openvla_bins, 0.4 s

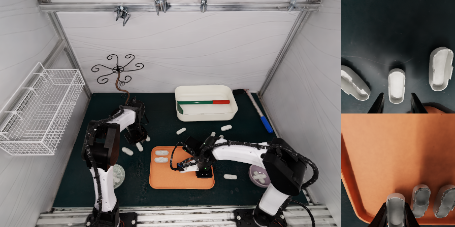R 143 281 850, 0 63 77, -1 -77 63, 23. L -171 156 954, 0 65 76, 82 -44 37, 38. Camera 865, 1 -65 -76

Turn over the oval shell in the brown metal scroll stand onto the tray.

128 128 128 128 128 128 48 128 128 128 128 128 128 106
